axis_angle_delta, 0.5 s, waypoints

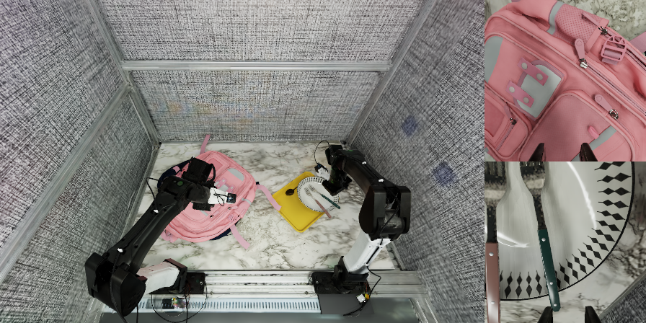R 337 -348 107, 1 -23 -97, 48 -85 21, 24. L 257 175 200, 37 -26 -89, -90 12 -41, 26. Camera -127 65 886, 64 0 -77, 0 -100 0

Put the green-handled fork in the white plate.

right position: -6.5 -3.6 7.6; rotation: 0.88 -0.45 -0.12 21.5; gripper: 2.4
left position: 0.0 0.0 0.0
